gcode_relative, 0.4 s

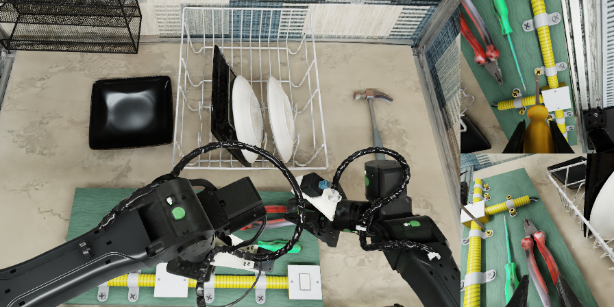R 229 -152 144, 28 80 -54, 92 -38 -9, 30. L 140 21 210, 2 -7 -100, -97 26 -4, 24. Camera 14 -6 881, 42 -3 -91, -3 -100 2

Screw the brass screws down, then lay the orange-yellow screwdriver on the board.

T1 G91 G1 X0.0 Y0.0 Z0.0 A0.0 B0.0 C0.0 S29.6
T2 G91 G1 X25.5 Y20.5 Z25.7 A-3.6 B1.2 C24.3 S0.0
